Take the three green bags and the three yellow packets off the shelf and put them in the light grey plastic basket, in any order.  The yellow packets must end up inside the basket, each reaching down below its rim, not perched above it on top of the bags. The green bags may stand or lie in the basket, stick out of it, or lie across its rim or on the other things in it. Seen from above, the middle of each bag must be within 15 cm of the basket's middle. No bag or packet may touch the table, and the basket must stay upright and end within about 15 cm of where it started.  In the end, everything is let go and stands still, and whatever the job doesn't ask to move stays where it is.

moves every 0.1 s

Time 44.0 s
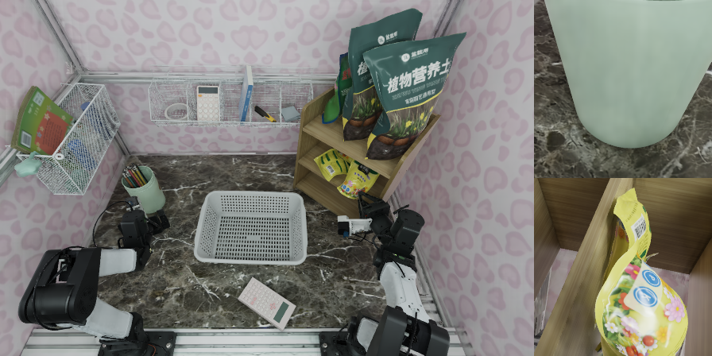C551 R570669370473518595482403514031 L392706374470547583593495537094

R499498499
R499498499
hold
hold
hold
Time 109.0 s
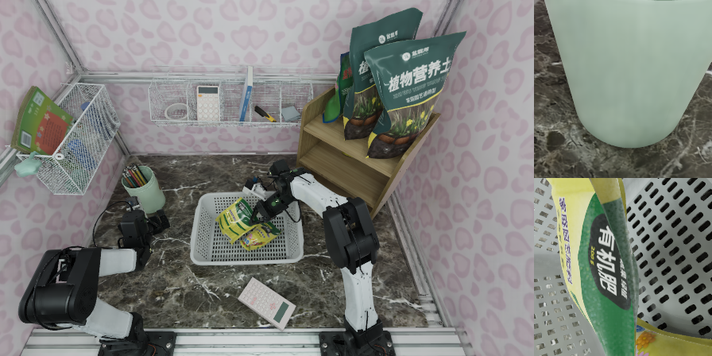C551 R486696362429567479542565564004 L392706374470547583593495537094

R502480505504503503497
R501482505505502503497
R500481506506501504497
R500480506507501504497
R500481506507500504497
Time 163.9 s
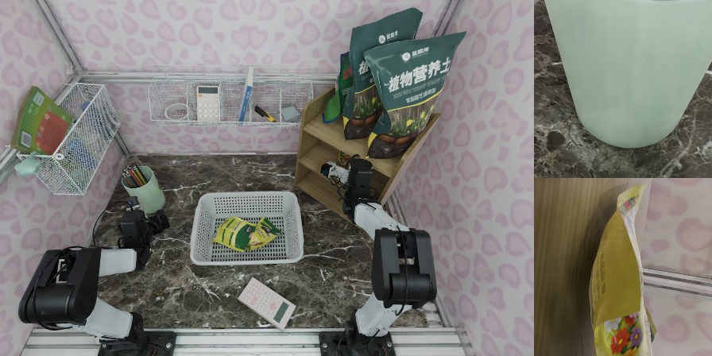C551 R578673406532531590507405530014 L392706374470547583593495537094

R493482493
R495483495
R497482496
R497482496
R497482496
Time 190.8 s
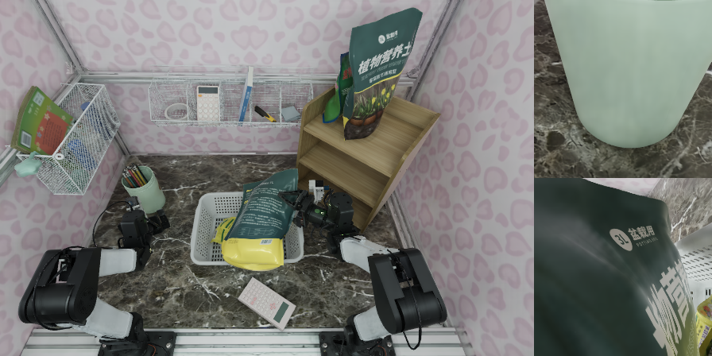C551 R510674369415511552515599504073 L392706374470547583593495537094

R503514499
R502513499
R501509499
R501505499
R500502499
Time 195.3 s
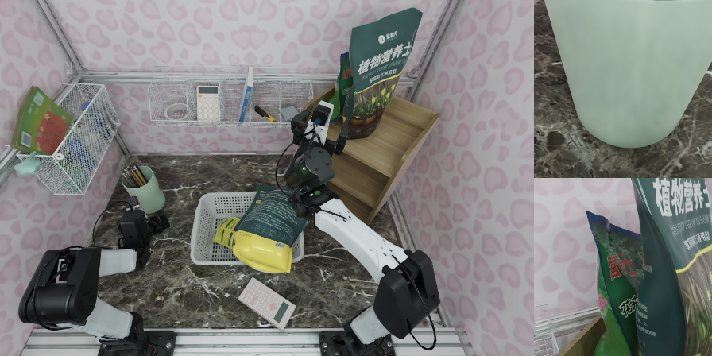C551 R538602387546471584589508455088 L392706374470547583593495537094

R509474494499517492500
R506487495498511495500
R504496495497506498500
R501499498498503499500
hold
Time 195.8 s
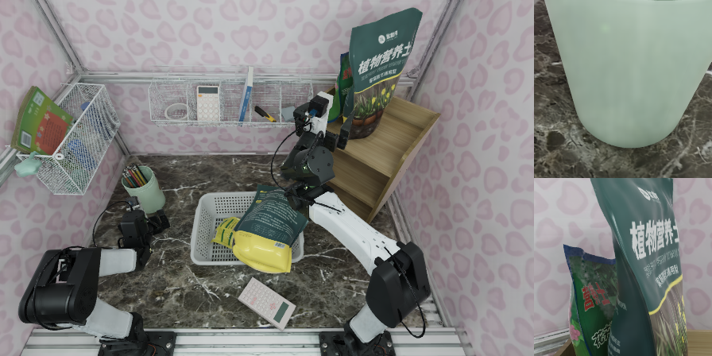C551 R540597385553468578584504445088 L392706374470547583593495537094

R498501501
R498501502
R498501502
R499502502
R499502502
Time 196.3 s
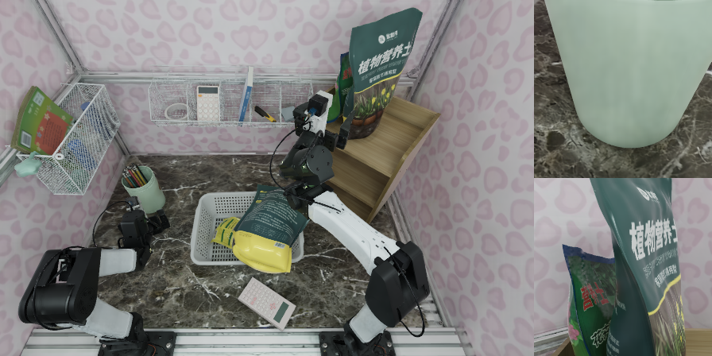C551 R540597385554469578583503444088 L392706374470547583593495537094

R499502501
hold
hold
hold
R507503507501503500500
R514506514502506499500
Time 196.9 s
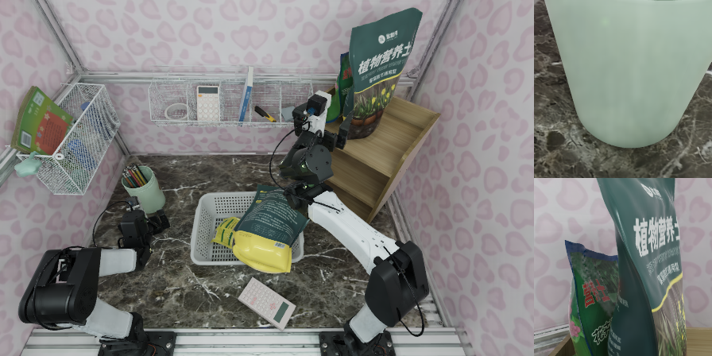C551 R540598386554469578583502444088 L392706374470547583593495537094

R524507524503509498500
R533505529504510498500
R533499527505509498500
R529489524506505498500
R523483521506501498500
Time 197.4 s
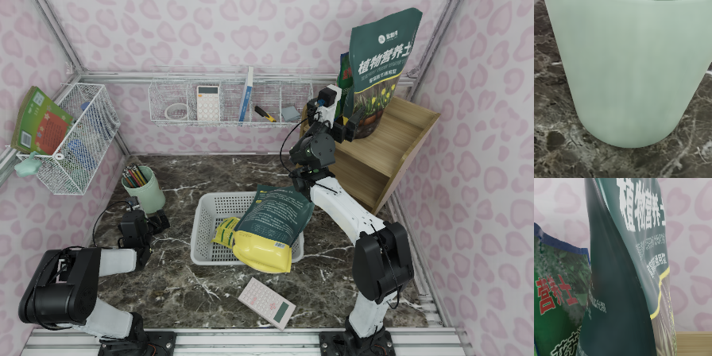C551 R552602398564467570574501433088 L392706374470547583593495537094

R518481518505499499500
R514484517503497499500
R510490517501497498500
R508495517500497498500
R506497515499497498500
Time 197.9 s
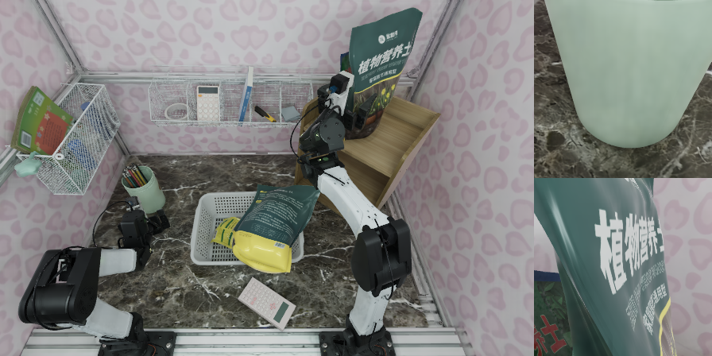C551 R558596403564465569574503433088 L392706374470547583593495537094

R505497513500497498500
R505496511
R506495510
R506495510
R505496509
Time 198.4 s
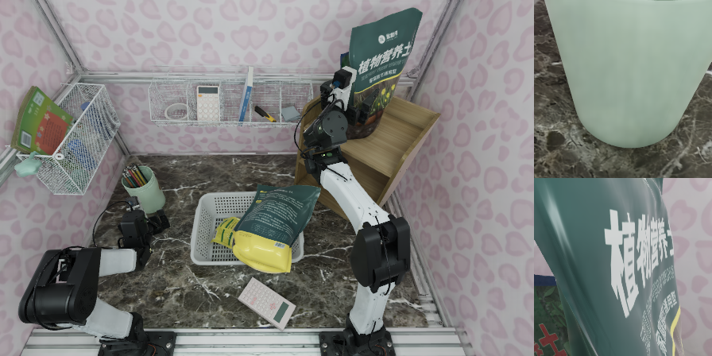C551 R560595406563465569575502433088 L392706374470547583593495537094

R504497507501498499460
R502498505501499499460
R502498503501499499460
R501499503500499499460
R501499503500499499460
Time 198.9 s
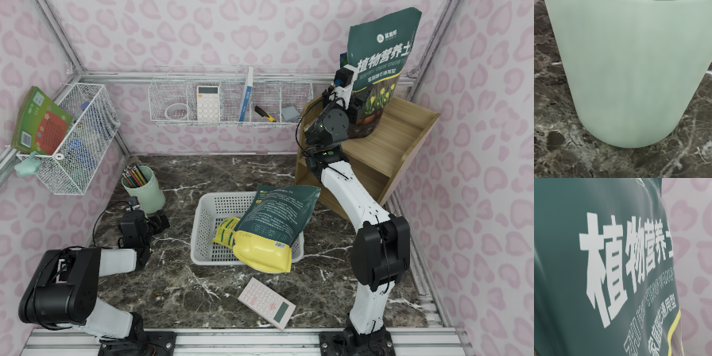C551 R560595407563465569575503434048 L392706374470547583593495537094

R501499503500499499460
R500499503500499499460
R500499502500499499460
R500499502
R500499502
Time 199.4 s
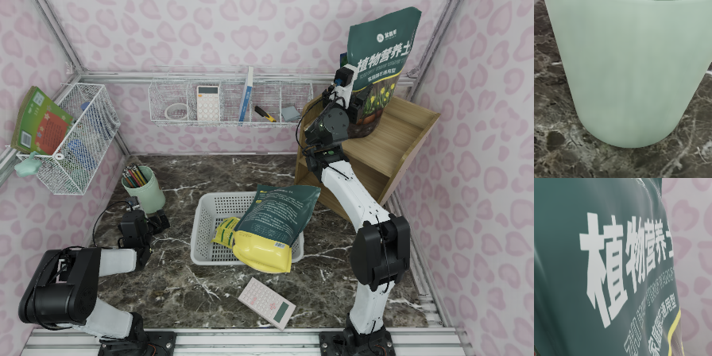C551 R561595407563465570575502434047 L392706374470547583593495537094

hold
hold
hold
hold
R499488495
R499476490
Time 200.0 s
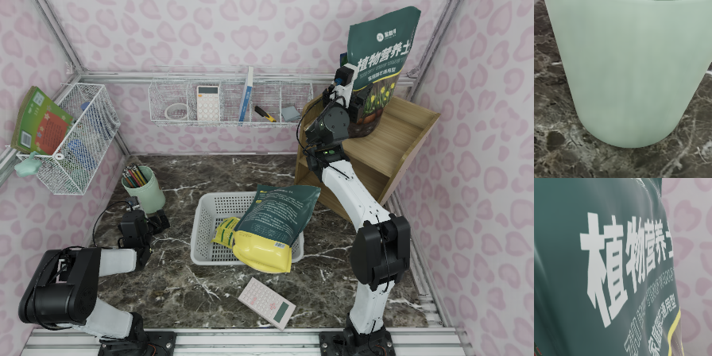C551 R561595408562466570575501434047 L392706374470547583593495537094

R493470477502497501490
R489465464504496502490
R485460451507495504490
R487460451509495505490
R486460443512494507490
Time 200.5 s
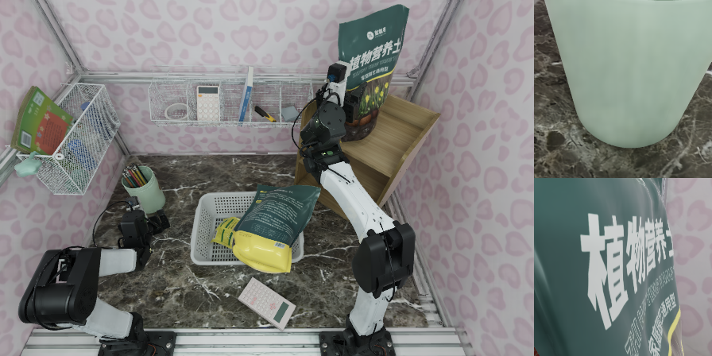C551 R555594405559470575577495437047 L392706374470547583593495537094

R489460437515493508490
R488460429516493510490
R496460438517495510490
R505459447517498510490
R507460446518496512490
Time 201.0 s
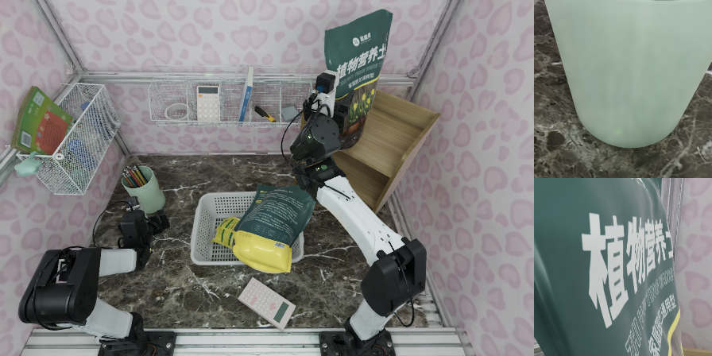C551 R545593395552472581583496445047 L392706374470547583593495537094

R503460437518494515490
R505459439518495514490
R502458436518493516490
R499456440517490520490
R494455438515486525490
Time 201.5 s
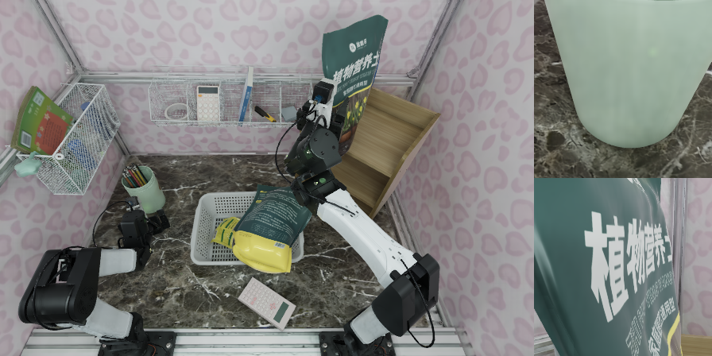C551 R538590383546474585588503453047 L392706374470547583593495537094

R499455447515488523490
R499459450513487524490
R499465453511487527490
R494476453508485529490
R486484455506482531490
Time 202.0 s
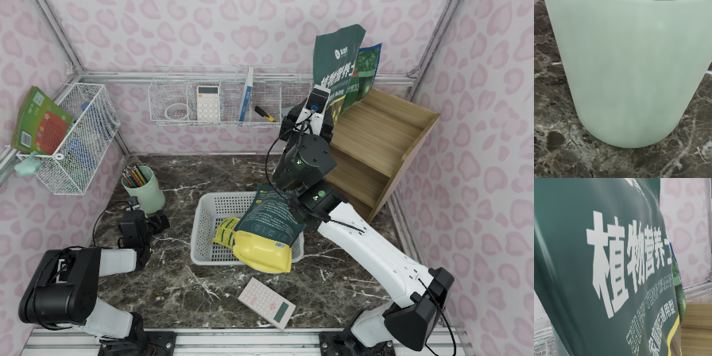C551 R526589373533482593594518470047 L392706374470547583593495537094

R487492462504482531490
R490497467503484531490
R502489472504489528490
R502489475504489529490
R500490478503488530490
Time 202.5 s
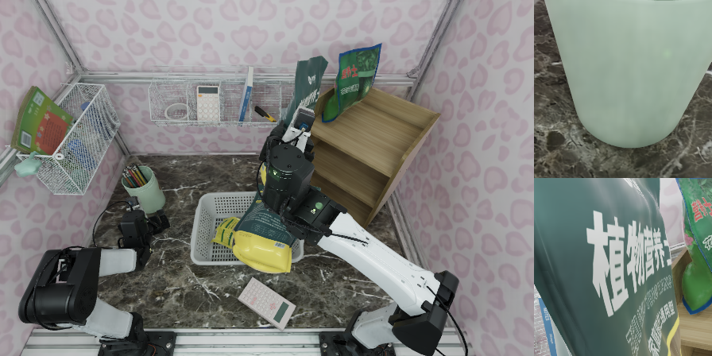C551 R513601369517497598594530485047 L392706374470547583593495537094

R504483478505490529490
R499485481504489530490
R496486484502489532490
R501480485504493530490
R496480489502492531490
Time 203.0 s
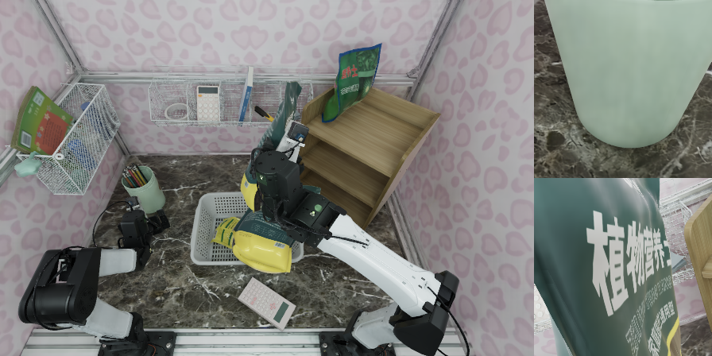C551 R505612367500512599591541495047 L392706374470547583593495537094

R492481493501492533490
R496474494503495531490
R491474499502495531490
R486473503501494533490
R493464502504497531490
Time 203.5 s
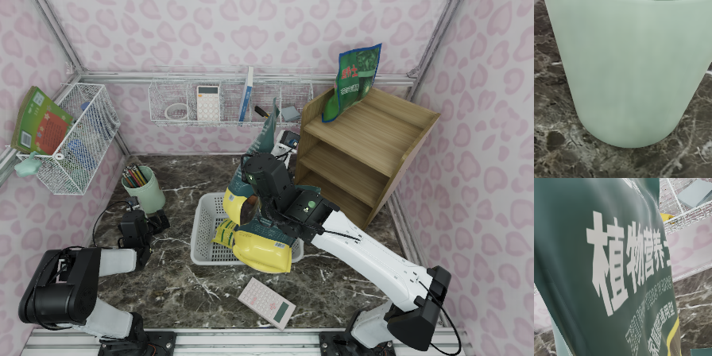C551 R496623368484528595585553499047 L392706374470547583593495537094

R489465503502497532490
R485466503501496532490
R490458502504498530490
R486462502502497531490
R482464501500496531490
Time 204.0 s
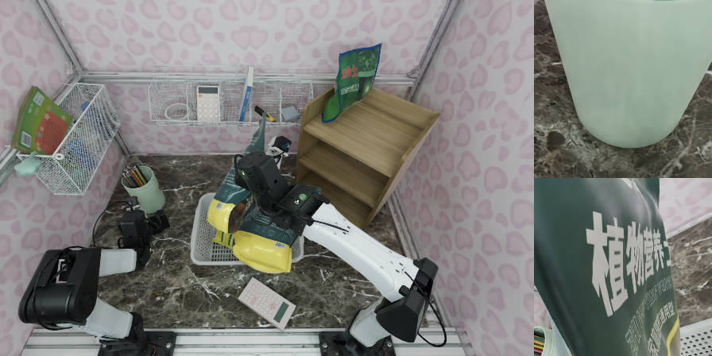C551 R488634368472542586577563495047 L392706374470547583593495537094

R477467501498495533490
R473470501496493533490
R471471500495493533490
R470471500494492532490
R468470500494492532490
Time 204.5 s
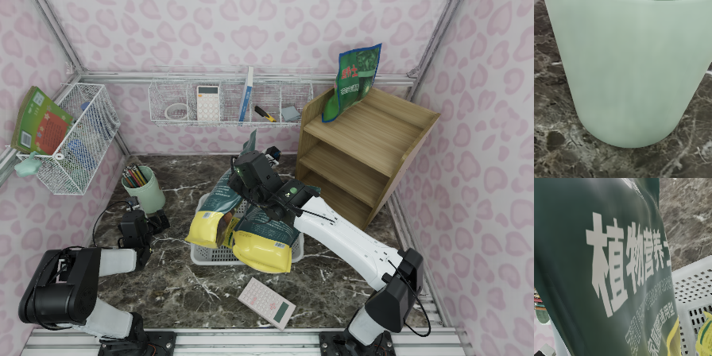C551 R479646367455557569567572485047 L392706374470547583593495537094

R467470501493492531490
R466472503493492531490
R465474504493492530490
R471478505498495528490
R477482506504497525490
